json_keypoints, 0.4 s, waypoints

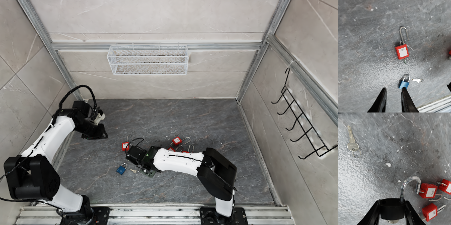R 215 21 83, 38 6 -92, 84 -44 32, 32. L 325 268 166, 21 -29 -93, -10 -96 27, 23. Camera -120 -65 880, 65 0 -76, 0 -100 0
{"right": {"points": [169.3, 14.7, 193.7, 193.4, 32.9, 74.7, 237.3, 10.0, 91.6]}, "left": {"points": [300.2, 302.1, 278.5, 323.1, 246.9, 172.2, 327.2, 288.2, 160.4]}}

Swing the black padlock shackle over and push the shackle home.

{"right": {"points": [180.6, -2.9, 209.7, 242.5, 26.3, 110.7, 258.8, 22.6, 121.8]}, "left": {"points": [299.9, 301.2, 279.0, 322.4, 245.8, 172.7, 327.0, 287.3, 160.9]}}
